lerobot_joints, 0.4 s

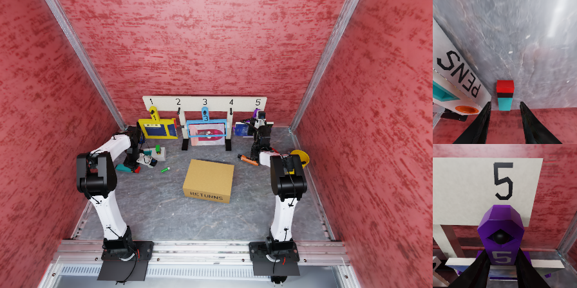R joints 4 116 68 50 4 1, 584 -272 225, 100 0 2, 0 -100 1, 34. L joints 4 117 89 -58 -14 101, 394 374 59, 4 25 -97, -99 12 -1, 48. Camera -125 -63 881, 63 0 -77, 1 -100 0
{"right_j1.pos": 4.2, "right_j2.pos": 116.4, "right_j3.pos": 68.1, "right_j4.pos": 49.6, "right_j5.pos": 4.0, "right_j6.pos": 1.1, "right_grip.pos": 35, "left_j1.pos": 4.4, "left_j2.pos": 117.0, "left_j3.pos": 88.8, "left_j4.pos": -57.8, "left_j5.pos": -13.7, "left_j6.pos": 101.3, "left_grip.pos": 50}

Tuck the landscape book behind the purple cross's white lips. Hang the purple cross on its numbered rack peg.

{"right_j1.pos": 4.2, "right_j2.pos": 113.9, "right_j3.pos": 76.0, "right_j4.pos": 27.3, "right_j5.pos": 3.8, "right_j6.pos": 2.4, "right_grip.pos": 0, "left_j1.pos": 4.4, "left_j2.pos": 117.0, "left_j3.pos": 88.8, "left_j4.pos": -57.8, "left_j5.pos": -13.7, "left_j6.pos": 101.3, "left_grip.pos": 51}
